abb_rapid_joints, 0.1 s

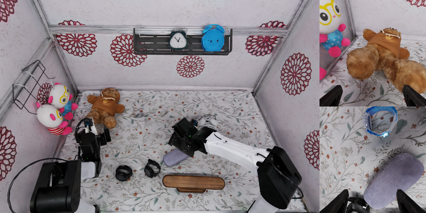R joints 42 99 70 -35 7 68, 316 -38 98, 41 20 -89, -36 -86 -37, 73. L joints 5 89 22 50 -9 -2, 393 362 112, 93 22 -28, 23 -97 -1, 89. Camera -113 64 882, 64 -2 -76, -1 -100 1
T_ROB_R: MoveAbsJ [42.5,99.4,70.4,-35.2,6.8,67.9], vmax, fine, tool0;
T_ROB_R: g_MoveTo 72.8;
T_ROB_L: MoveAbsJ [5.0,89.2,22.2,49.6,-8.6,-1.6], vmax, fine, tool0;
T_ROB_L: g_MoveTo 89.4;

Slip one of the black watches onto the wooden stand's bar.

T_ROB_R: MoveAbsJ [47.2,106.3,82.2,-48.9,7.8,79.0], vmax, fine, tool0;
T_ROB_R: g_MoveTo 71.5;
